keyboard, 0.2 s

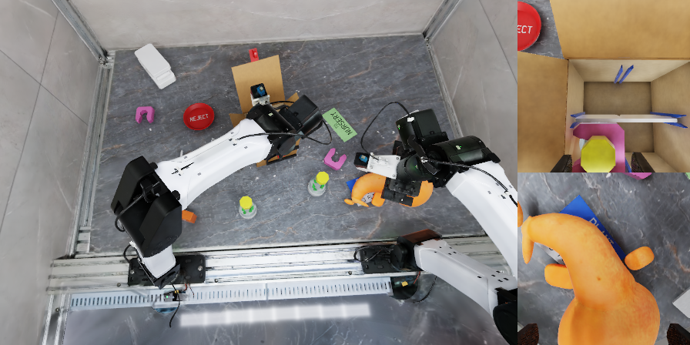R 326 679 231, 6 98 20, 28 -21 94, 94. L 5 655 345, -16 83 54, 95 -2 32, 40. Camera 804, -1 94 34, 100 2 0

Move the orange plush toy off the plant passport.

L> x1
